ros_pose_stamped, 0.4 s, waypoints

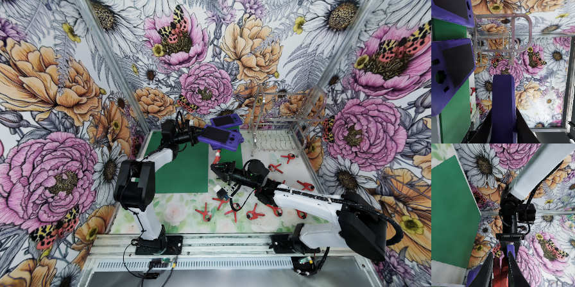R 252 60 260, 39 92 -6, 5 4 100, 18. L 453 101 277, 31 -95 0, -1 0 100, 22. Camera -65 58 796, 65 -1 -76, -1 -100 0
right_pose: {position: {x: 0.2524, y: 0.0603, z: 0.2603}, orientation: {x: 0.158, y: 0.710, z: 0.675, w: 0.126}}
right_gripper: {position: 0.0183}
left_pose: {position: {x: 0.4533, y: 0.1014, z: 0.2773}, orientation: {x: 0.698, y: 0.107, z: 0.114, w: 0.699}}
left_gripper: {position: 0.0219}

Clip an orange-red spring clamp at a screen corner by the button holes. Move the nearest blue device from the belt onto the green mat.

right_pose: {position: {x: 0.2515, y: 0.0601, z: 0.2774}, orientation: {x: 0.143, y: 0.693, z: 0.692, w: 0.141}}
right_gripper: {position: 0.0000}
left_gripper: {position: 0.0000}
